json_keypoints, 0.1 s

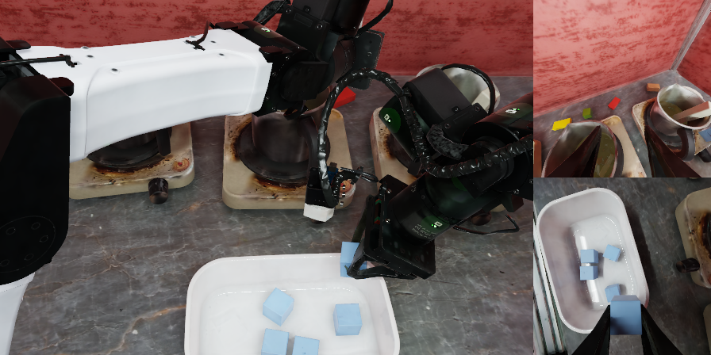R 222 -88 121, 8 43 -90, 98 -20 -1, 29. L 473 -85 242, 84 -36 -40, -40 -92 0, 48. Camera -85 29 599, 67 -2 -74, 0 -100 2
{"right": {"points": [212.6, -140.1, 228.8, 197.9, -83.5, 121.3, 245.8, -93.3, 120.7]}, "left": {"points": [372.5, -41.7, 290.3, 459.9, -116.7, 242.2, 487.0, -54.2, 242.2]}}

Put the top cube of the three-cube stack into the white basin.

{"right": {"points": [198.7, -112.4, 216.8, 191.3, -58.1, 108.7, 224.9, -64.1, 108.7]}, "left": {"points": [372.6, -41.8, 290.4, 459.8, -116.8, 242.2, 487.0, -54.1, 242.2]}}
